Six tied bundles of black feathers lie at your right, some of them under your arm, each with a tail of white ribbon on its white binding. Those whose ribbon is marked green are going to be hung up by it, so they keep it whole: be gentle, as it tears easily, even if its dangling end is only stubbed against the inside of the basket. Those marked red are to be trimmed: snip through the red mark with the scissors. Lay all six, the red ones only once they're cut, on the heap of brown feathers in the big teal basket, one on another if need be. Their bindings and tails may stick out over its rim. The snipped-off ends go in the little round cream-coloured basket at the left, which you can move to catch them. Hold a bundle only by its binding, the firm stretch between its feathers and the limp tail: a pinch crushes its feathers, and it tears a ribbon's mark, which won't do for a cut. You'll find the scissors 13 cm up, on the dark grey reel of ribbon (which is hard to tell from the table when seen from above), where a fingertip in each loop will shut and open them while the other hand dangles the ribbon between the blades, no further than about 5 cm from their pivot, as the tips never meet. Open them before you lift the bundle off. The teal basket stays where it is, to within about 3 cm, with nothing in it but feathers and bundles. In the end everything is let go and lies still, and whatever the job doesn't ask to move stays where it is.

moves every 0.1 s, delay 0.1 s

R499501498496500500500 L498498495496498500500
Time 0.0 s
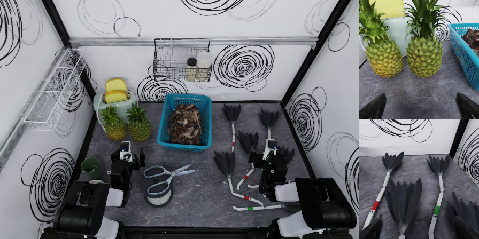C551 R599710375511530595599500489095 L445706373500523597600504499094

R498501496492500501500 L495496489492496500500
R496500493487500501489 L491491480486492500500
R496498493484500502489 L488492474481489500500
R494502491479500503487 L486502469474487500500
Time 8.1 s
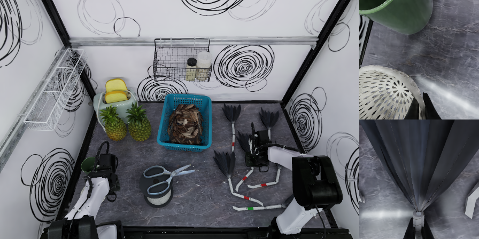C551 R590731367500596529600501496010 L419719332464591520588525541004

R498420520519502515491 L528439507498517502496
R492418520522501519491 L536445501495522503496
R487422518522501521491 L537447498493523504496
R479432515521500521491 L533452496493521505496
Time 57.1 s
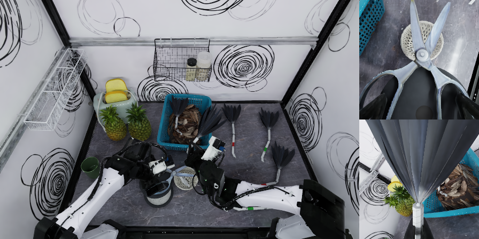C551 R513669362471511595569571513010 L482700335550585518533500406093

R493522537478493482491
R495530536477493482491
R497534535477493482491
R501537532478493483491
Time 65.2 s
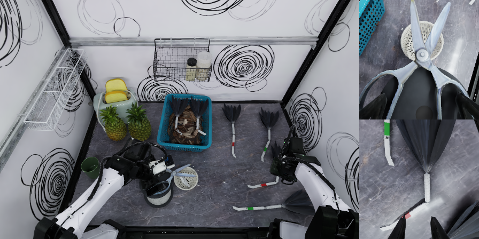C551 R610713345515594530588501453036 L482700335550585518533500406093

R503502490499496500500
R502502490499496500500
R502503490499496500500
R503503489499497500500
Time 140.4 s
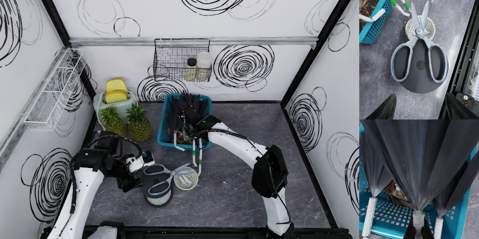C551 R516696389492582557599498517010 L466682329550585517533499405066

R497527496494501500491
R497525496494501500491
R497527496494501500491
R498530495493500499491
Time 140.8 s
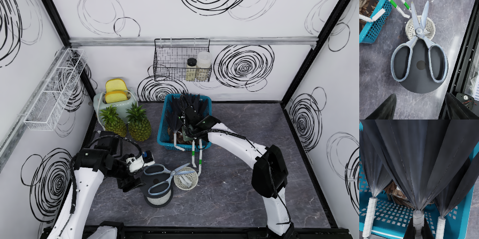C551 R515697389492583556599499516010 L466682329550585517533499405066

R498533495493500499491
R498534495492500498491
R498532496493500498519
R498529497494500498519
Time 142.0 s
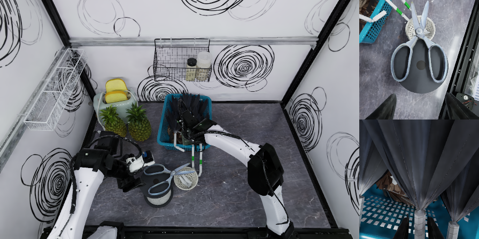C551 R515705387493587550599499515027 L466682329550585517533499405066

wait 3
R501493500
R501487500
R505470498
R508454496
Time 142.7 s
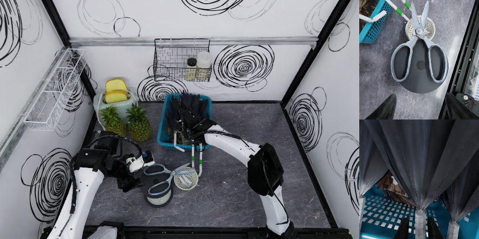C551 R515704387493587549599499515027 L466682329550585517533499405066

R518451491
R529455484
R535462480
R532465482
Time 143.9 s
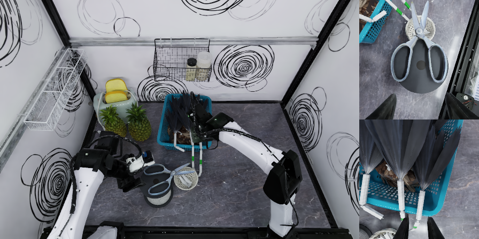C551 R525689380493587548599499515027 L466682329550585517533499405066

R515480493
R513482495
R510484496
R510485497
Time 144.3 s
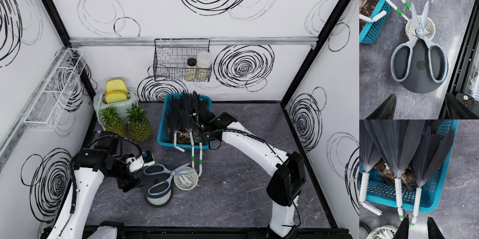C551 R526688379493587549599499515027 L466682329550585517533499405066

R510485497
R510485497
R508486497
R505491498
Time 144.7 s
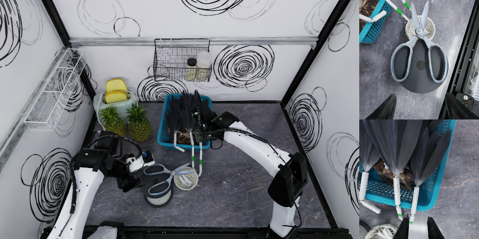C551 R528686378493587549599499515027 L466682329550585517533499405066

R501498499
R500502500
R500503500
R499503501
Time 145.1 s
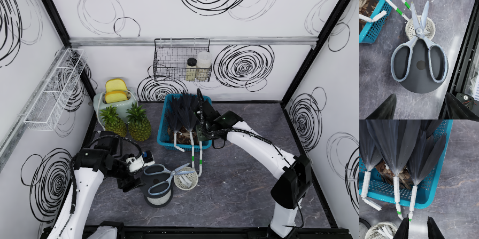C551 R529683378492586550599499516027 L466682329550585517533499405066

R499503501
R499503501
R499503501
R499503501
R499502501
R499503501
R499502501
R499502501
R499502501
R499502501
R499502501
R499502501
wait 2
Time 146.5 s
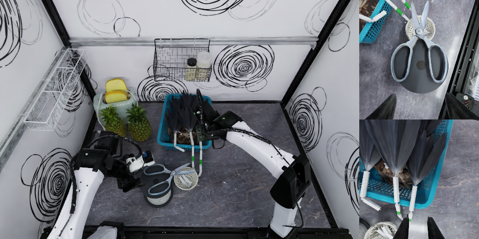C551 R529684378493587550599499516027 L466682329550585517533499405066

hold
hold
hold
hold
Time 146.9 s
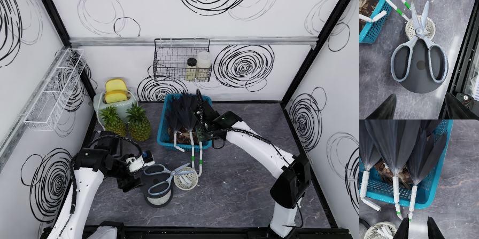C551 R529684378493587550599499516027 L466682329550585517533499405066

done
